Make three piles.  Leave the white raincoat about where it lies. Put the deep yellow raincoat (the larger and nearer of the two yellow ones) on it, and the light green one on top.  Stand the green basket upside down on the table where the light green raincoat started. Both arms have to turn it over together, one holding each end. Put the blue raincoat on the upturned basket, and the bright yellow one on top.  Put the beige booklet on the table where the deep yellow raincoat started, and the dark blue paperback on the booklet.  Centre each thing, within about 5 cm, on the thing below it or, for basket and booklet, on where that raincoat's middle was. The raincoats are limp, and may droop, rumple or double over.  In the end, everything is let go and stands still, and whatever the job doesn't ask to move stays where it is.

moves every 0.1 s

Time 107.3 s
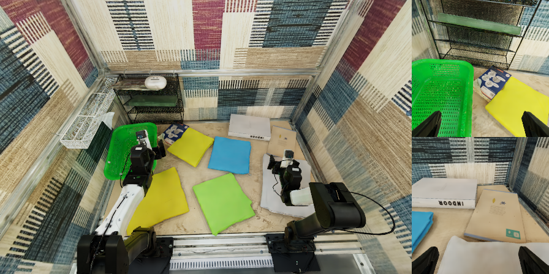C550 R598694377516523596599497484092 L435660379491528596599491512091

R480514492492493505500
R461528485484486510500
R436528477478478514493
R421522472477473516493
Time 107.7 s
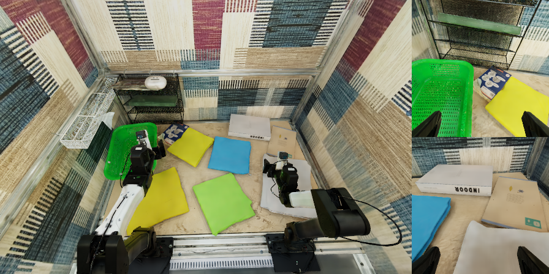C550 R586699373501535594600503498087 L435660379491528596599491512091

R418515470474472516493
R422512472471473515500
R428509473466476513494
R431509470462478511500
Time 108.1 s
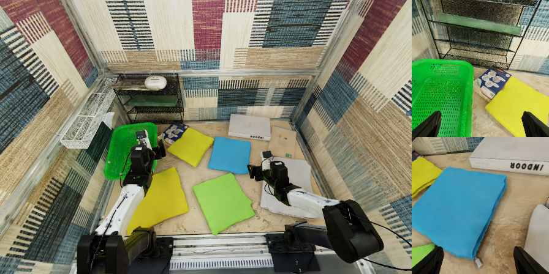C550 R560699368469554579595519524079 L435660379491528596599491512091

R429508466458480508494
R427508464455480505500
R425510463453482501494
R426509462453483499500
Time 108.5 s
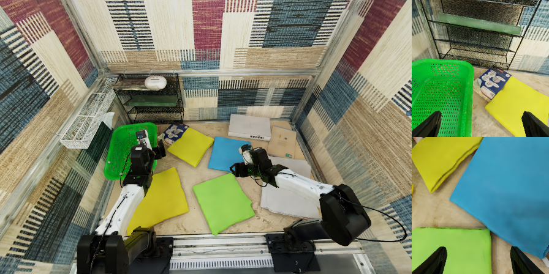C550 R534698363451575545587535535072 L435660379491528596599491512091

R426507462456486497494
R426505463458488495495
R427503464462490494493
R428502465466491494500
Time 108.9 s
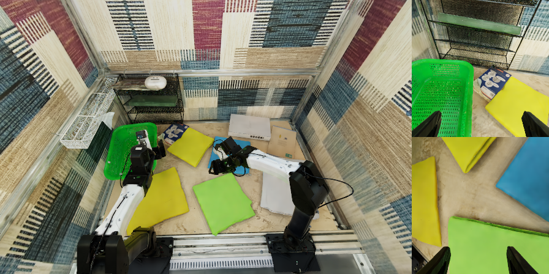C550 R509699358449585513583545534065 L435660379491528596599491512091

R430502467471493495494
R430501469474494496500
R436501473479496498495
R443501476483497499500
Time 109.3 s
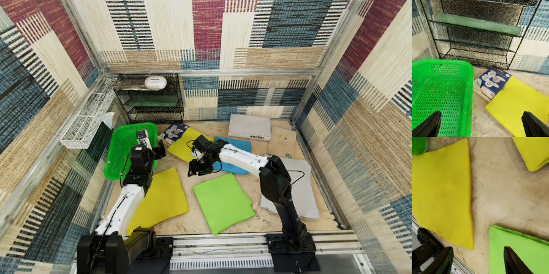C550 R480699353449585489580551532057 L435660379491528596599491512091

R458501479487498499500
R467500484491498500500
R484501487493499499500
R495501490494500499500
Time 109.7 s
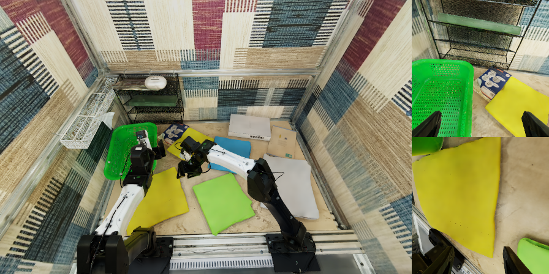C550 R469699350448584483578554530057 L435660379491528596599491512091

R501502491495500498500
R501501493495500498500
R501501493496500498500
R501501494496500499500
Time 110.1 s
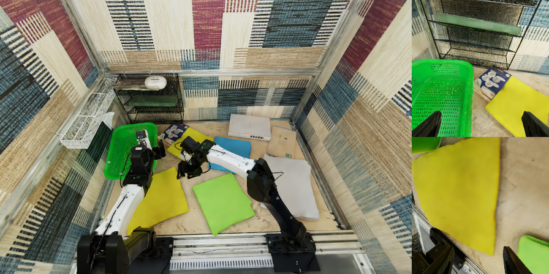C550 R469699350449584482579554529057 L435660379491528596599491512091

R501502495497499499500
R500502496
R500502497
hold
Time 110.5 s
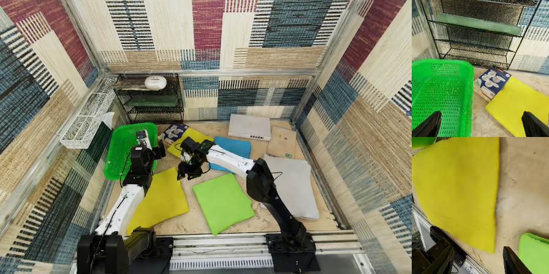C550 R470700349450584480579554528057 L435660379491528596599491512091

hold
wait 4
R490515501499499507500
R480531501498499514500
R481538500498499512495
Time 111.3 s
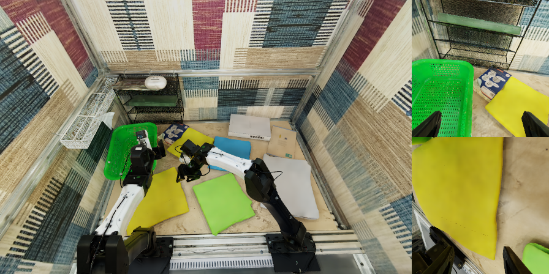C550 R468706347447581477577558527056 L435660379491528596599491512091

R484532502499500510495
R485520506502501508495
R489519505502501506500
R494525501500501503500
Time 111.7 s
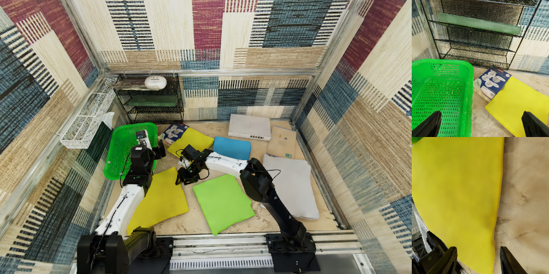C550 R465713348441578477573563528050 L435660379491528596599491512091

R498532498498501500500
R499526497
R497518497
R497515497499501499490
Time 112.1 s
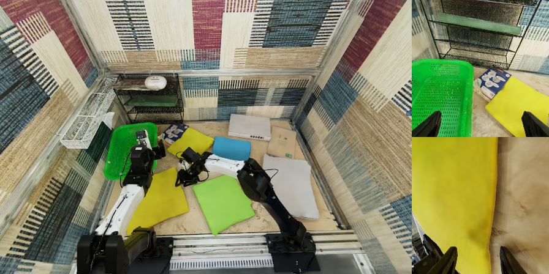C550 R464717348440577477572564528048 L435660379491528596599491512091

R497516496499501498490
R498517497499501498486
R498517497499501498491
R497517498499501498487
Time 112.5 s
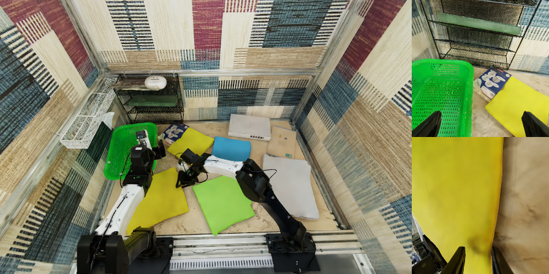C550 R462719347440576476571564528030 L435660379491528596599491512091

R497517498500501498492
R499518499500501498472
R503519499499501497476
R504518498499502496483
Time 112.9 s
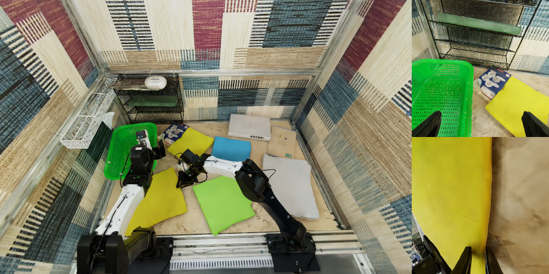C550 R461719347439576476570565528017 L435660379491528596599491512091

R504518497499502495483
R501513497499502495484
R497508497500501496490
R498508497500501496490
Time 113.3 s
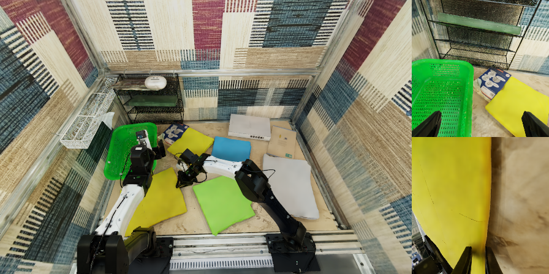C550 R460718347439575476570566528016 L435660379491528596599491512091

R500510497500502496490
R503512498500502495490
R503513498500502495490
R503513498500502495490
R503513498500502495490
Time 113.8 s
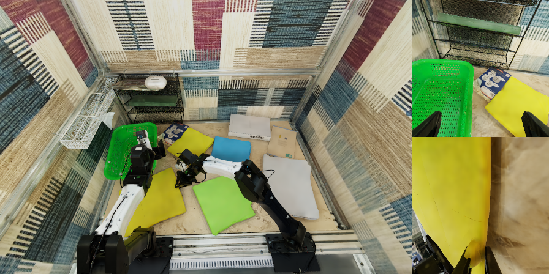C550 R460718346439575476570566528016 L435660379491528596599491512091

R503512498500501496490
R504512498500501496490
R504511498500501496490
R504511498500501496490
R504511499500501497490
R504511499500501497490
R504510499500501497490
R505510499499501497490
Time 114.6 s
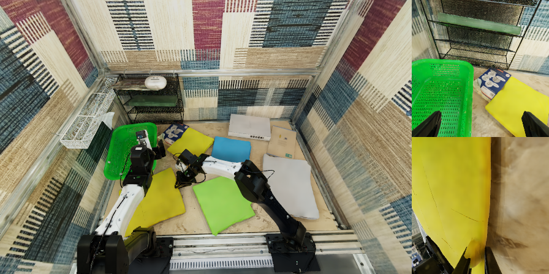C550 R459718346439575476570566527015 L435660379491528596599491512091

R505510499499500497490
R505510499499500497490
R505510499499500497490
R505510499499501497490
R505510499499501497490
R507506498498500496490
R510503496498500494490
R510492495497500494490
R511482494496500494490
R513465494495500496490
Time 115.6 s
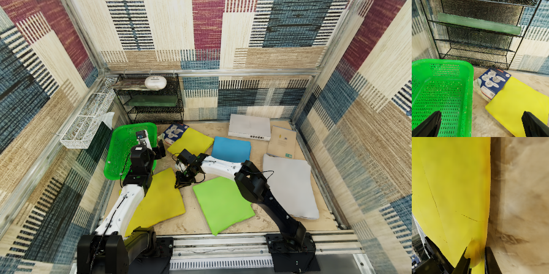C550 R460717345442578477573563527015 L435660379491528596599491512091

R514449495494499499490
R516431498494499503490
R516413501494499508490
R516395505495499513490
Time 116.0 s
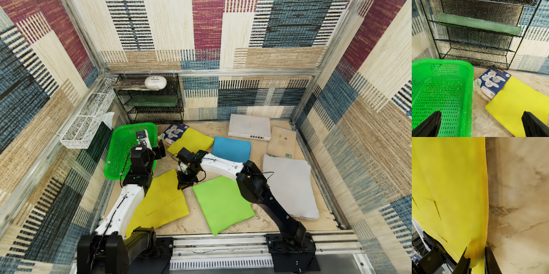C550 R465713342450582471580556523015 L435660379491528596599491512091

R515376508496499518490
R515363512498500523490
R514359513499500526490
R518362515501502528490
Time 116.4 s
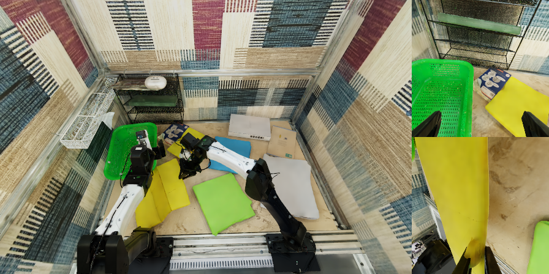C550 R468690348444578472576562518015 L435660379491528596599491512091

R521367516503504528490
R534377515503509526490
R542381515504513525490
R555394511504518523490
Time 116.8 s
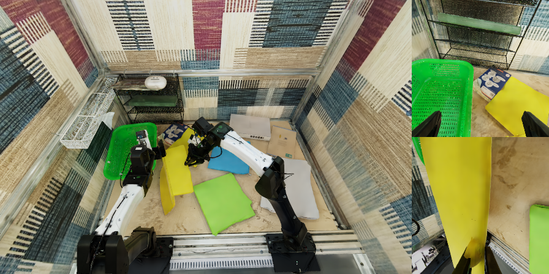C550 R479671354435573480574567508015 L435660379491528596599491512091

R561404512506521522490
R567420511507524520490
R568430514509526518490
R570440515511528516490
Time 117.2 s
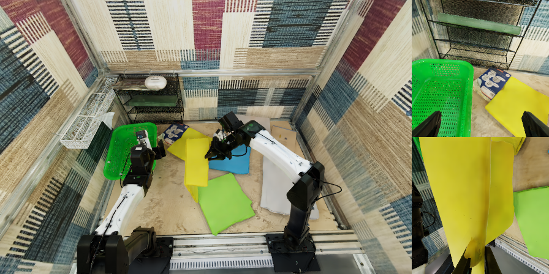C550 R502662356431573497572568486015 L435660379491528596599491512091

R570446516512529515490
R569449516513529514490
R569450516514529513490
R569451516515529512490
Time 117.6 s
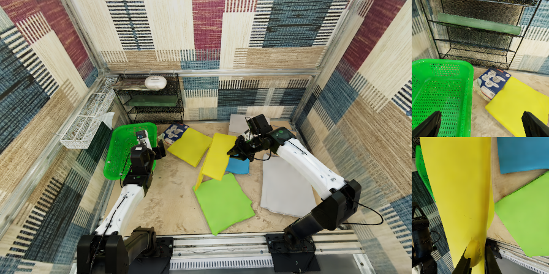C550 R527661359436574520565566463015 L435660379491528596599491512091

R569454515516528511490
R570456515516528510490
R569457515516528509490
R569457515517528507490
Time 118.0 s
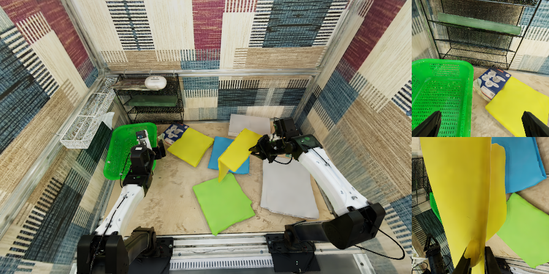C550 R551660363448575541550566444015 L435660379491528596599491512091

R569458514517528506490
R570459514518528505490
R571460514518528503490
R571459515519528502490
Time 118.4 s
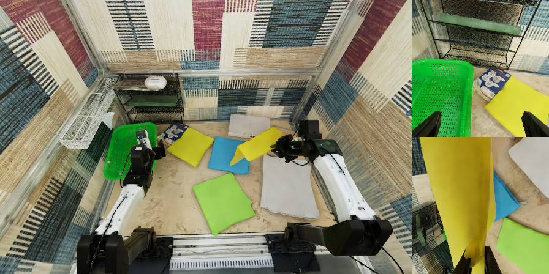C550 R576660366467576556530565430015 L435660379491528596599491512091

R570458517521527500490
R565461517522525499490
R560464517522522498490
R548473515522517498490
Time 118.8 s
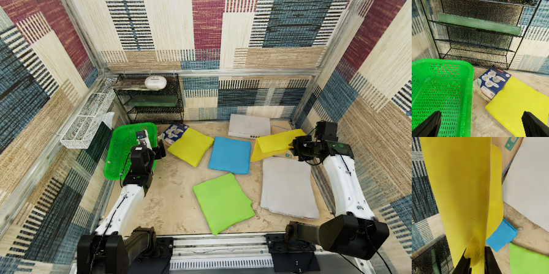C550 R595662369485576563512565425015 L435660379491528596599491512091

R539480514521513498490
R524492505518507498490
R513501495515502498490
R506506477511499498490
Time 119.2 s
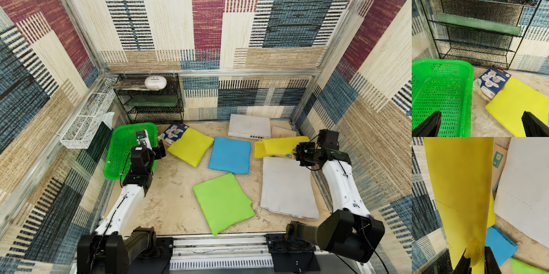C550 R604674367492577563501563423015 L435660379491528596599491512091

R502499468511496498490
R499486457513493497490
R496481448512490497490
R494482440509489497490
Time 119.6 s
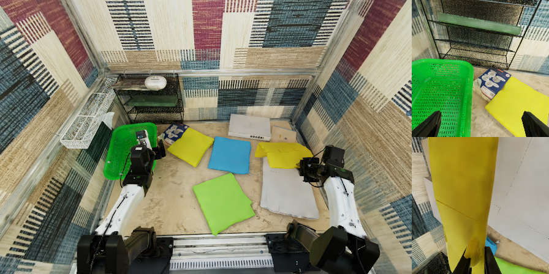C550 R606680351495579561500561421015 L435660379491528596599491512091

R493485435507488496490
R494494437503489495490
R495502439500490494490
R497512446497491493490
